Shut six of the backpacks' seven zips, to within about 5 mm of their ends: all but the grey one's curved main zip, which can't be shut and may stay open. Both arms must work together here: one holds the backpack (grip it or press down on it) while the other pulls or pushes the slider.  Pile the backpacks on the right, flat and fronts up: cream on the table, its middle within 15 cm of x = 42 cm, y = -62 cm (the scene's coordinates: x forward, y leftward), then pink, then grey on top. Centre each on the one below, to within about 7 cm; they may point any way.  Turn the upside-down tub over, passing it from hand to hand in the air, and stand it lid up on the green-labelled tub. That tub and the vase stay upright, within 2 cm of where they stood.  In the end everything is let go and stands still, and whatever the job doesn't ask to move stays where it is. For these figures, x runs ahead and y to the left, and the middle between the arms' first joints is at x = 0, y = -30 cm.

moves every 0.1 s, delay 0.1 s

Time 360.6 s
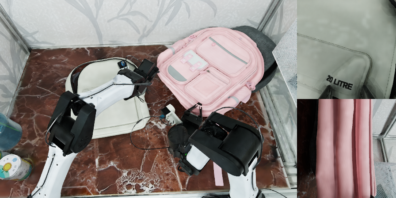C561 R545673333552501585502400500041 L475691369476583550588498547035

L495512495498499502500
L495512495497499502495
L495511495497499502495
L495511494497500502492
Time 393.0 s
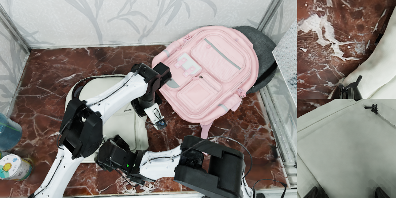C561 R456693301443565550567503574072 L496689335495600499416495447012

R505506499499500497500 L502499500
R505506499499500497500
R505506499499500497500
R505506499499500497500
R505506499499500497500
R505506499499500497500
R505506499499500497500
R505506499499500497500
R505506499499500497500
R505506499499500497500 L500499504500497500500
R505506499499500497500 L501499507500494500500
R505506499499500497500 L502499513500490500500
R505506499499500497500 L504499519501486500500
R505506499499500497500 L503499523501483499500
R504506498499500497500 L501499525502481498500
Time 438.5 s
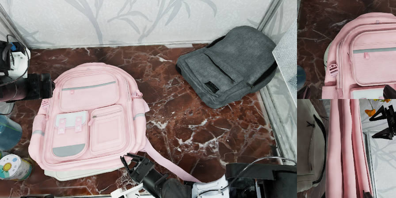C561 R480655287424496564508400504038 L414628332497584554600499508090

R496475498498497505490
R490485496497495502490
R488509496497495498490
R489527496496495495490
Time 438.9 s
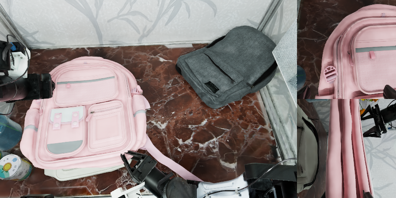C561 R480650286423493563513401505038 L414628332497584554600499508090

R492538498496497494490
R495543499496498494490
R499539500496499496490
R501528500496500499490
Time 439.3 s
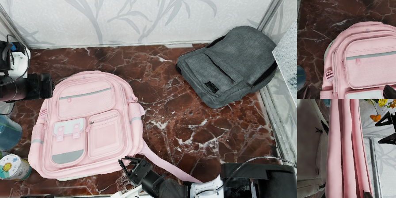C561 R478665285420504560501400509038 L414628332497584554600499508090

R501513501
R502516499498500499490
R503520499498500496490
R503523499498500495490
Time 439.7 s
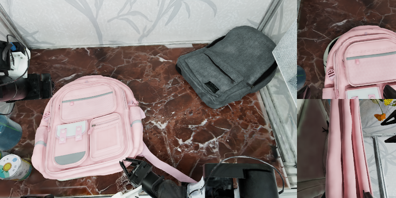C561 R478666285421503561504401510038 L414628332497584554600499508090

R504525500497500493490
R505527500497500492490
R505529499497500491490
R505532499497499489490
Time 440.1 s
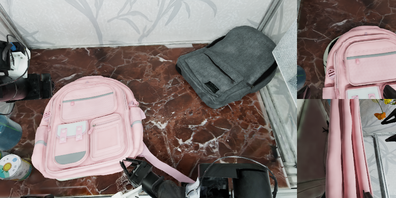C561 R478667285421502561506401511038 L414628332497584554600499508090

R505532499497499489490
R505534499497499488490
R505536497497499487490
R505536497497499487490
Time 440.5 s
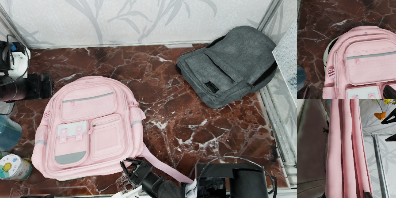C561 R478668285421502561506401511038 L414628332497584554600499508090

R505535498497499487490
R506535499497499487490
R506534499497499487490
R506534498497499487490
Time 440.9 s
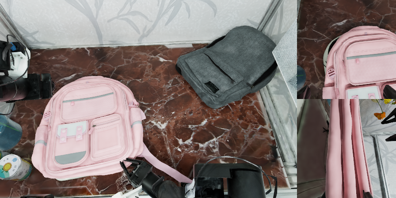C561 R478668285421502561507401511038 L414628332497584554600499508090

R505534498497499486490
R505533498497499486490
R505532498497499486490
R505532498497499486490
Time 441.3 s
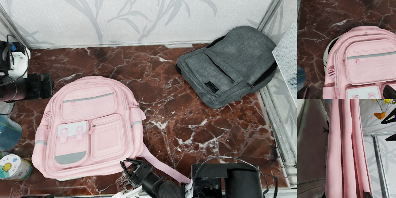C561 R478668285421501561507401511038 L414628332497584554600499508090

R505532498497499486490
R505531498497499486490
R504530498498500487490
R504529499498500487490
R503527499498500487490
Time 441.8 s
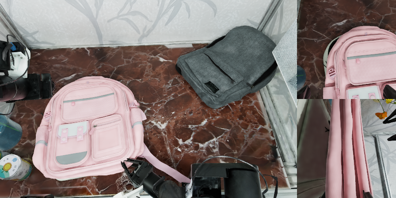C561 R479670285421503561506401513038 L414628332497584554600499508090

R503524499499500488490
R502522499499500489490
R502521499499500489490
R502520499499500490490
R502520499499500490490
R502519499499500490490
R502519499499500490490
R502519500499500490490
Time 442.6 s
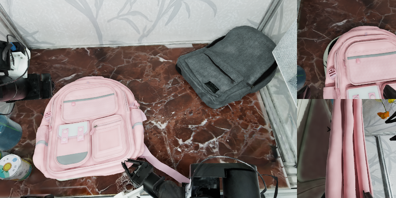C561 R479671285421504561505401513038 L414628332497584554600499508090

R502518500500500491490
R502517500500500491490
R502516500500500491490
R502516500500500492490
R502516500500500492490
R502516500500500492490
R502515500500500492490
R502515500500500492490
R502515500500500492490
R501515500500500492490
R501515500500500492490
R502515500500500492490
R502515500500500492490
R502514500500500492490
R501514500500500492490
R502514500500500492490
R502514500499500492490
R502514500499500492490
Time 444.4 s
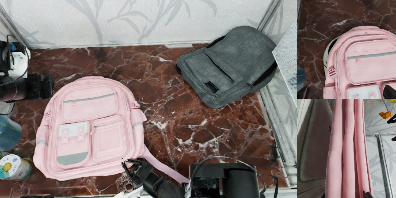C561 R479672285421505561504401513038 L414628332497584554600499508090

R501514500499500493514
R501514500499500493508
R502513500499500493507
R496485501499501507500
R494475502500501512500
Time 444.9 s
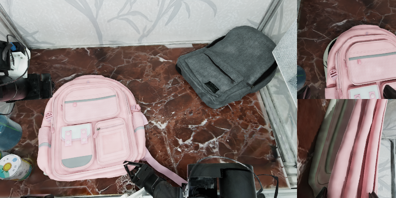C561 R481682285423521560484402513049 L414628332497584554600499508090

R494474502500501513500
R494476502500501512506
R494479502501501511506
R494484502501500508523
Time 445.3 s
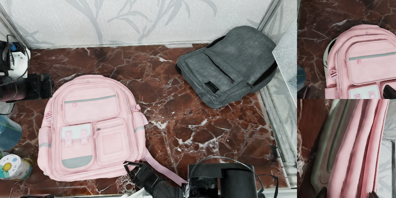C561 R482683285423523560481403513054 L414628332497584554600499508090

R493484502501499508519
R495486501499497507528
R496486500496495507518
R503482495495495507510
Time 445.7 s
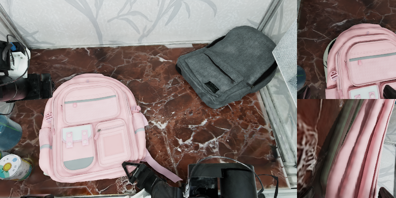C561 R482686284422528557474404512089 L414628332497584554600499508090

R511478492495495507500
R517474489495498507500
R519469488495502507500
R516463494494507508500 L499501502499499499500
